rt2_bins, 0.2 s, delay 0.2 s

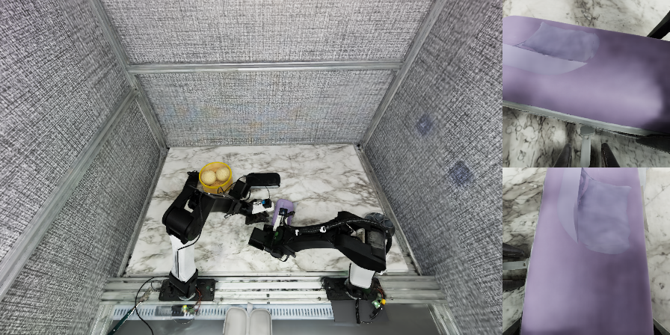R 216 -52 25, 65 -16 -74, -24 -97 -1, 82. L 277 1 20, -8 -80 -60, -100 7 3, 22. Camera -144 50 885, 64 2 -77, 0 -100 -2

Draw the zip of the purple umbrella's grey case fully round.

0 128 128 128 128 128 128 57 128 128 128 128 128 128 220
